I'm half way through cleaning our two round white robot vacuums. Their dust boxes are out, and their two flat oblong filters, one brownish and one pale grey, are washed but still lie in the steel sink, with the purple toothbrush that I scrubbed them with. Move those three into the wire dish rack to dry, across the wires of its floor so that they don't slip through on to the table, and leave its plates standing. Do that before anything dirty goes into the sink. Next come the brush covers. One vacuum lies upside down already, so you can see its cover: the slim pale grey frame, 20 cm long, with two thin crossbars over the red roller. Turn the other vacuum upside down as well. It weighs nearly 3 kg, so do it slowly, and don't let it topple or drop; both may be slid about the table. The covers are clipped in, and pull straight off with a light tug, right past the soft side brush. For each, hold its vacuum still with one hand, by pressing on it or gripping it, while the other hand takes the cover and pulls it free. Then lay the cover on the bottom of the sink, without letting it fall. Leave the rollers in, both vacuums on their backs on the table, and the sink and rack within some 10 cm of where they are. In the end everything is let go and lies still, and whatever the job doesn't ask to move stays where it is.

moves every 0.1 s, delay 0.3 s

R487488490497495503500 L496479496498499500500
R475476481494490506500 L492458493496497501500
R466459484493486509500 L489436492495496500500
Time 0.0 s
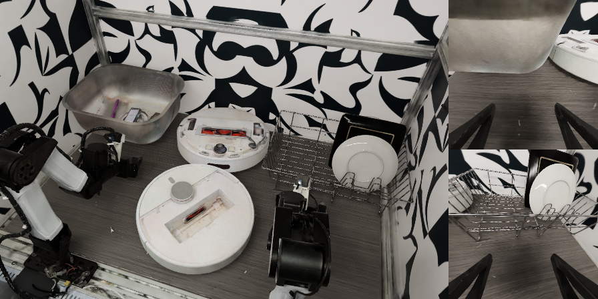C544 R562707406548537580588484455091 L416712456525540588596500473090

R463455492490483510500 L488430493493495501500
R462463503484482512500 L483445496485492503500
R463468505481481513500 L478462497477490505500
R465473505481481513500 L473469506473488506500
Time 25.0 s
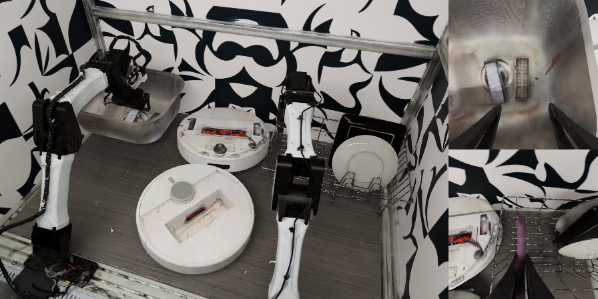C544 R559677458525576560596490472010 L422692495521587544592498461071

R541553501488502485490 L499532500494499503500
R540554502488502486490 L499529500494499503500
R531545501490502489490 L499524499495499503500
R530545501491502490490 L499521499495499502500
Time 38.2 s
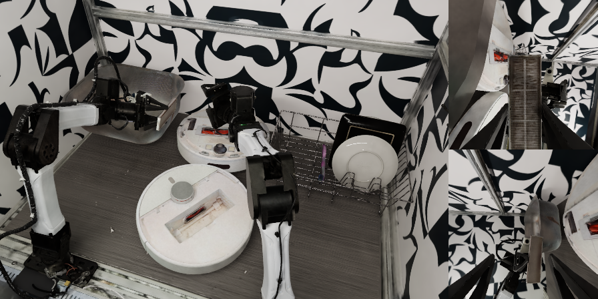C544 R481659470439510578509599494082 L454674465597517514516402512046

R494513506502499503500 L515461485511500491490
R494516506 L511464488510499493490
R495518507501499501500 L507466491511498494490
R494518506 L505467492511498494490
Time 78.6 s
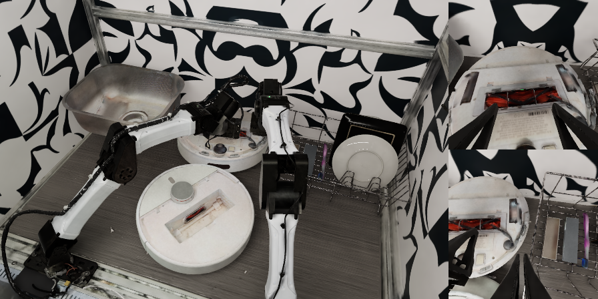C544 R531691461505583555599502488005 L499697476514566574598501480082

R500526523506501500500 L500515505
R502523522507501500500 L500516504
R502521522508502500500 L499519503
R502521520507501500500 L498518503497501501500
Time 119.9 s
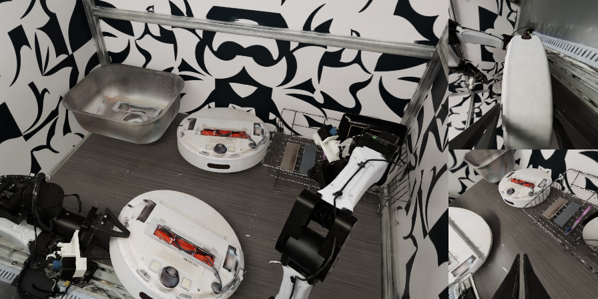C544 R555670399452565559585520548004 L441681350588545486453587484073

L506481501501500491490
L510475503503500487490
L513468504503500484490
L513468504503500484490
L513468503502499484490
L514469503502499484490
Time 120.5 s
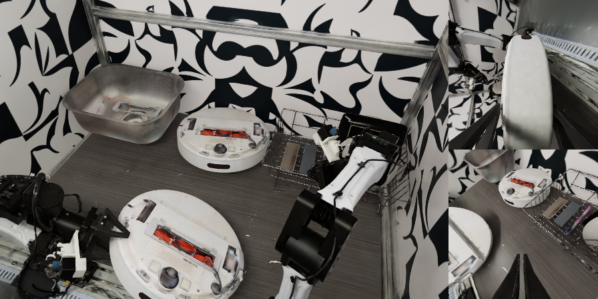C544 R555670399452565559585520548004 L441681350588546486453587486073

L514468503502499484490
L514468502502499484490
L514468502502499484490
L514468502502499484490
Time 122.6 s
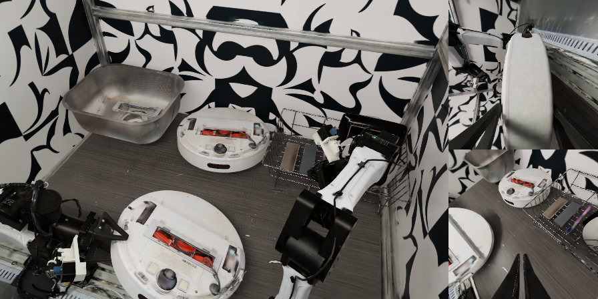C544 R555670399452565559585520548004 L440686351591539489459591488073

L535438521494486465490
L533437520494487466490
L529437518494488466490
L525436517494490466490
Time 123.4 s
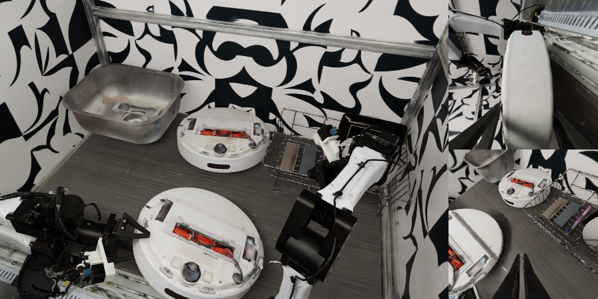C544 R555670399452565559585520548004 L452690356593536497464593488073

L497499499
L498498498
L499498498497500499490
L499497497496500499490
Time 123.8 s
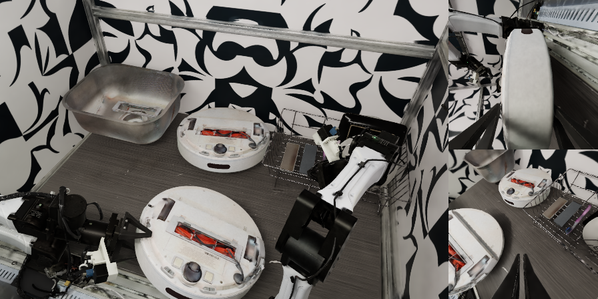C544 R555670399452565559585520548004 L452690356593536499464593491073

L506482496495500491490
L513466494493499483490
L518454496493497477490
L522442500493495471490
L524437503493495467490
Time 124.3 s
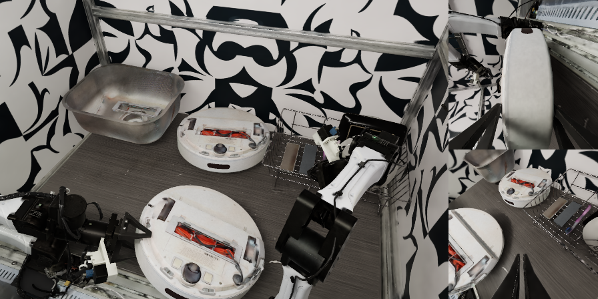C544 R555670399452565559585520548004 L452690356593537499463593492073

L524431507494494464490
L500500500500500500490
L500500500
L496498500
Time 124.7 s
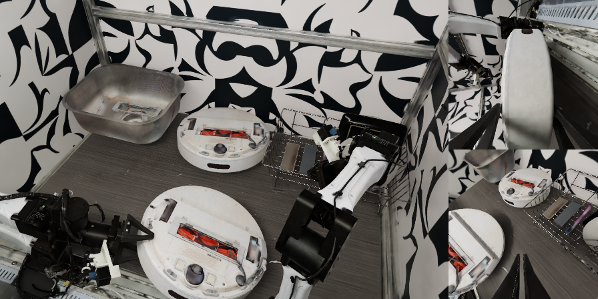C544 R555670399452565559585520548004 L454691356593537500463593493073

L497498499
L497498498
L498498498
L499493498498501496490
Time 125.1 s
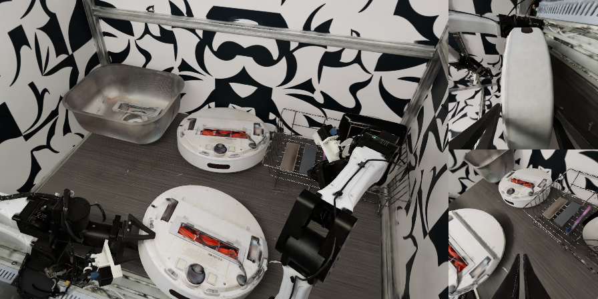C544 R555670399452565559585520548004 L454691356593537501463593493073

L501487499496501493490
L502482499495501490490
L503478499494501486490
L504473500494501482490
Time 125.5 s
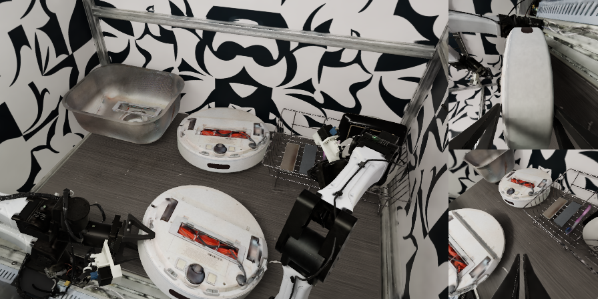C544 R555670399452565559585520548004 L454691356593537501463593493073

L505468501494500478490
L507462501494500476490
L509456502495499474490
L510455502495499475490
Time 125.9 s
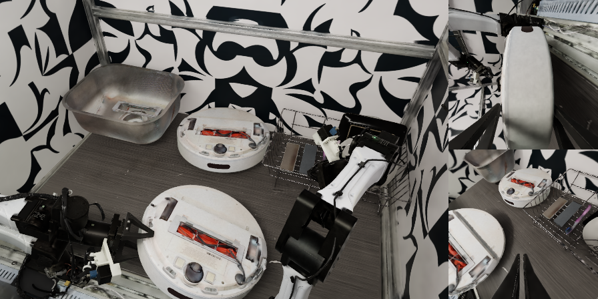C544 R555670399452565559585520548004 L453691357594535501465593492073

L510455501495499475490
L510454501495499475490
L510454501495499475490
L510454501495499475490
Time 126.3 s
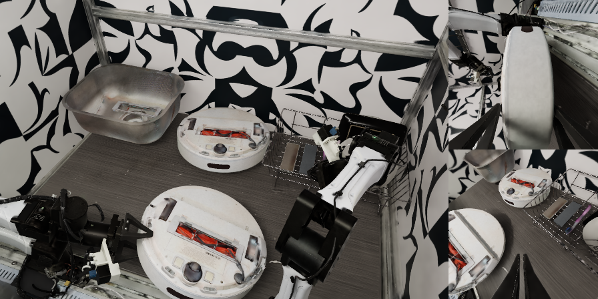C544 R555670399452565559585520548004 L453692358594534500466594491073

L510454501495499475490
L510454501495499475490
L510453501495499476490
L510453501495499476490
L512453502495498475490
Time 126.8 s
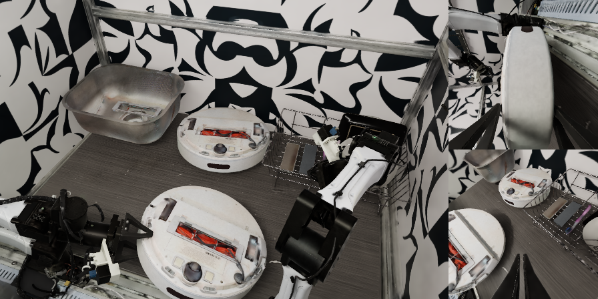C544 R555670399452565559585520548004 L453692358594534500466594491073

L513453503495498474490
L514453505496498473490
L514453506496497473490
L515453507497497473490
L515453508498496473490
L515453510498496473490
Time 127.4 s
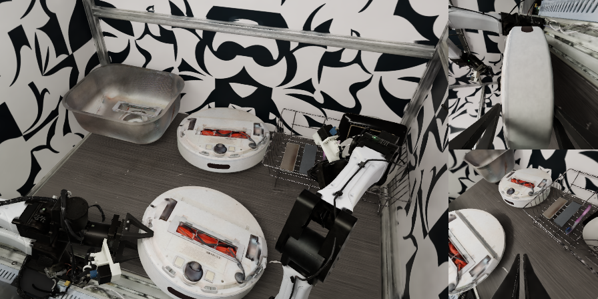C544 R555670399452565559585520548004 L453693358594533500467594490073

L515453511499495473490
L515452511499496473490
L516452512499496474490
L516452512499496474490
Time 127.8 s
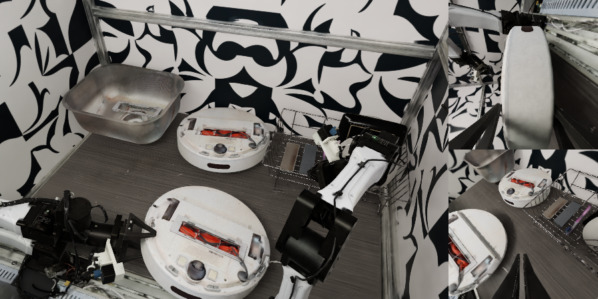C544 R555670399452565559585520548004 L455694359595532501469594490073

L516452512500496473490
L516453512500496473490
L516452512500497473490
L516451512500497473490
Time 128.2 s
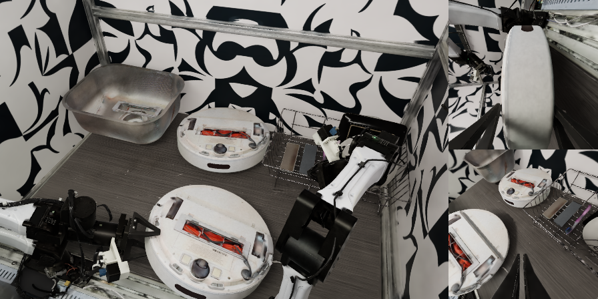C544 R555670399452565559585520548004 L458694361595531501469595490073

L515452511500497473490
L515452511501498473490
L500500500500500500490
L500500500
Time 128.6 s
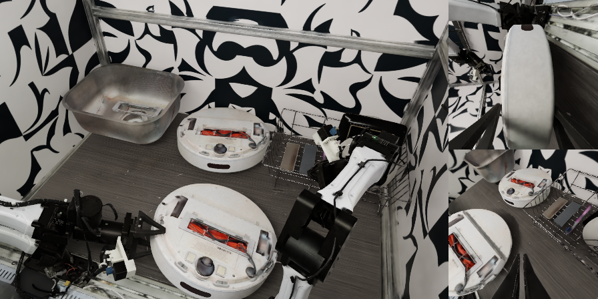C544 R555670399452565559585520548004 L461695363595530502470595491073

L497498498
L498498498
L498498496
L498498496
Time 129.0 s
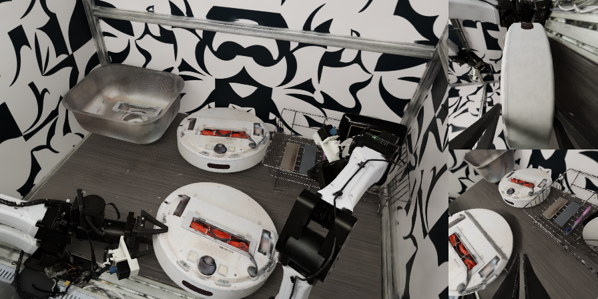C544 R555670399452565559585520548004 L461696364595530504470595493073

L498498496
L499498496
L499498496497501499490
L499498496497501499490
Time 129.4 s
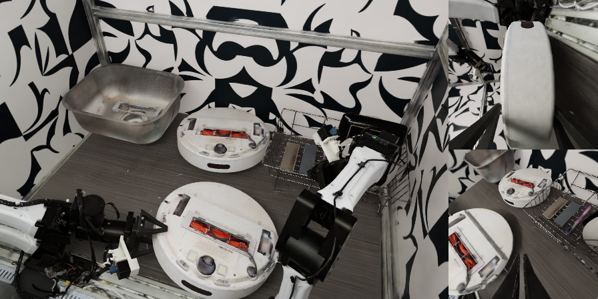C544 R555670399452565559585520548004 L461696364595530504470595493073

L498493503498504497490
L497488511498508495490
L497485516499511493490
L498482515501513491490
L500481513503513489490
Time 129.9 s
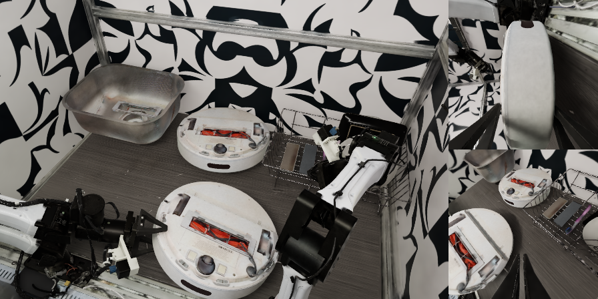C544 R555670399452565559585520548004 L460696366595530503470595493073

L502479511504513488490
L504477510505511487490
L505475509506510486490
L506477508506509487490
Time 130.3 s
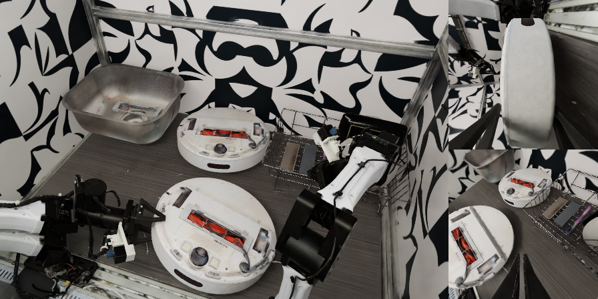C544 R555670399452565559585520548004 L458696373596529496471595494073

L507479509506507487490
L508480509506506488490
L509482510506505488490
L510483511505503489490
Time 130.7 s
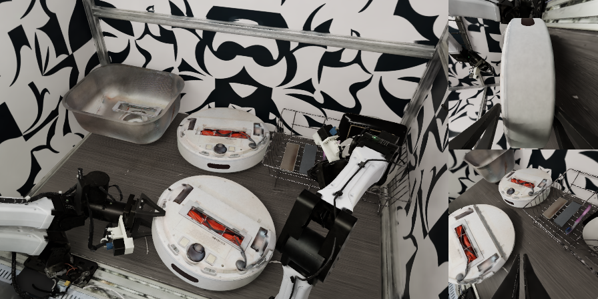C544 R555670399452565559585520548004 L458698377596527491472596496073

L511484512505502490490
L511484509505502490490
L511484508504503490490
L511483506504503489490
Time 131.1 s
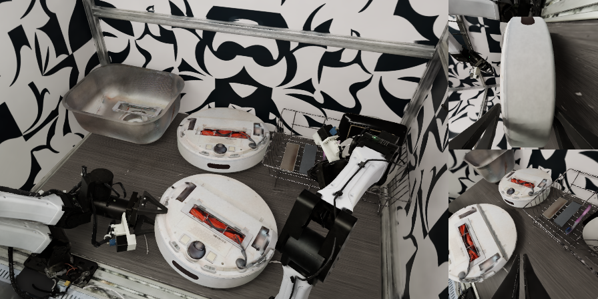C544 R555670399452565559585520548004 L459699381596526490474596497073

L512483505503504489490
L512483503502504489490
L512483502502504490490
L513482501502504490490
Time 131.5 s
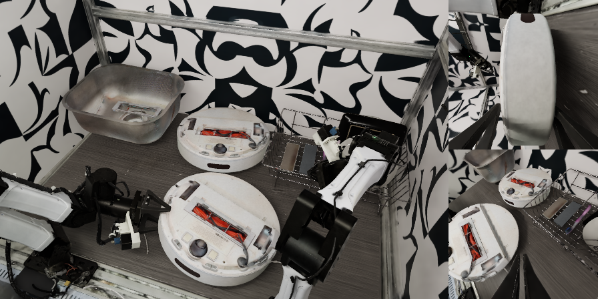C544 R555670399452565559585520548004 L461701383597524491476597499073

L514482501502505490490
L515481500501505489490
L515481499501505489490
L512480497501505489490
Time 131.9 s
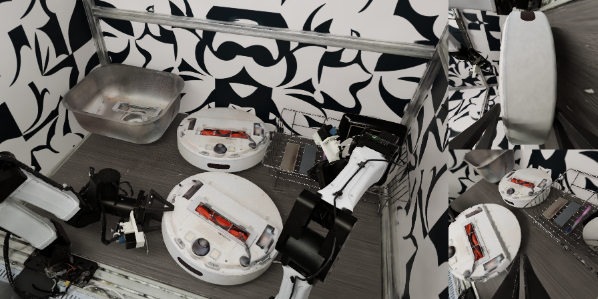C544 R555670399452565559585520548004 L463702385597523491477597499073

L512479496501505489490
L512478496501504489490
L512478495501505489490
L510477495501505490490
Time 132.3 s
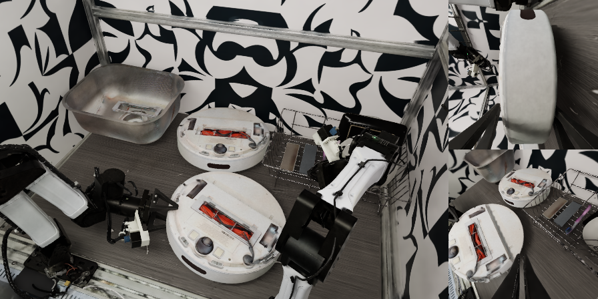C544 R555670399452565559585520548004 L465704387597522492478598499073

L508477494501505490490
L507477493501505490490
L507477493502505490490
L507477493502505490490
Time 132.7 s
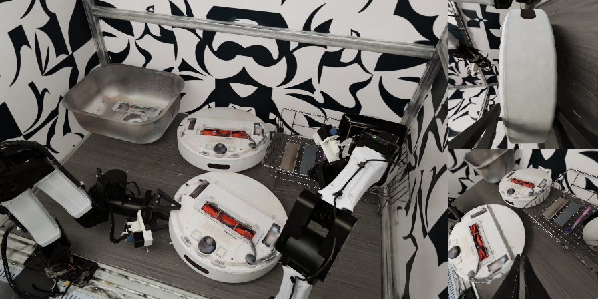C544 R555670399452565559585520548004 L467704387597521492479598499073

L506477493502505490490
L506477494502505490490
L506477493502505490490
L504483494500504493507
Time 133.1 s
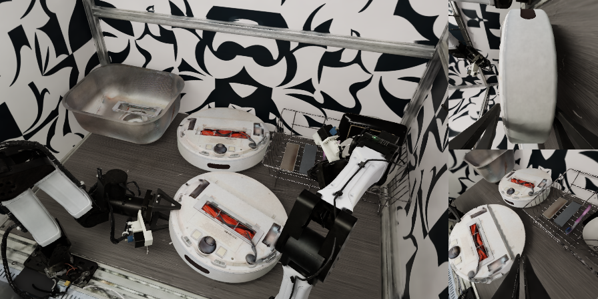C544 R555670399452565559585520548004 L467704387597521492479598499073

L503490494499504495500
L501497494498503497500
L500503494497503500500
L498510494496502502500
L497515493495502504500
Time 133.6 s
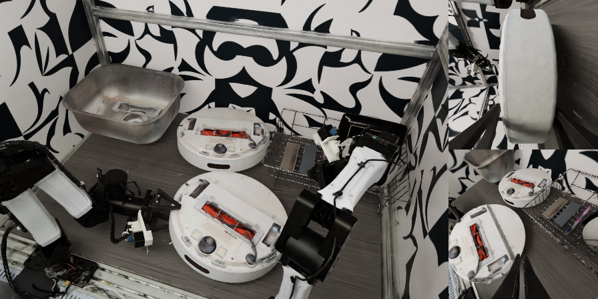C544 R555670399452565559585520548004 L467704387597521492479598499073

L497515491494503504500
L496517489493504505500
L495519487492505505500
L495519486491505505500
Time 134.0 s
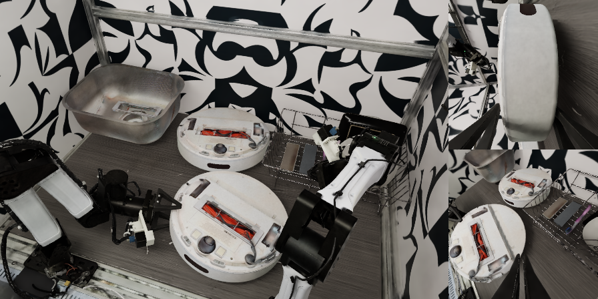C544 R555670399452565559585520548004 L467706389597522496478597500074

L495521485491505506500
L495522484490505506500
L495522484490505507500
L495524483490505507500
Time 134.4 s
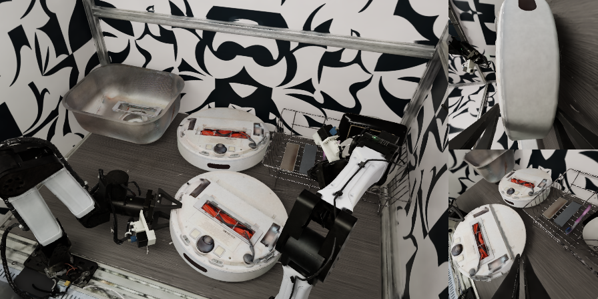C544 R555670399452565559585520548004 L467707391597523497477597501074

L495525482489505507500
L494525481489506507500
L494522480489506507507
L494520479489507507500
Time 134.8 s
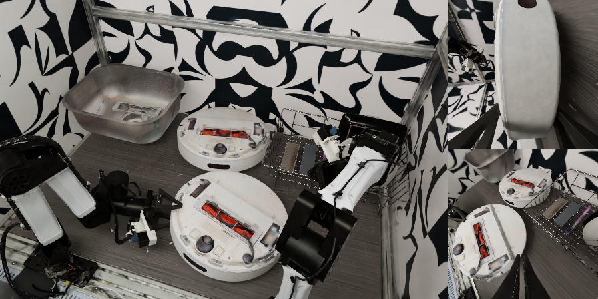C544 R555670399452565559585520548004 L467708391597524499476597501075

L494520479489507507500
L494520479489507507500
L494520479489507507500
L494520479489507507500
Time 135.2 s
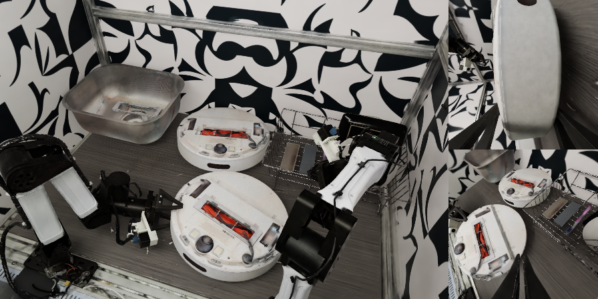C544 R555670399452565559585520548004 L467709392597524499476597501075

L494520479489507507500
L494520479489507507500
L494520479489507507500
L494520479489507507500
L493523479489507508500
L493526480489507509500
L492528481489507509500
L492530481489507510500
L491530479489508510500
L491531477488508510500
L491529476488508509500
L491528475488508509500
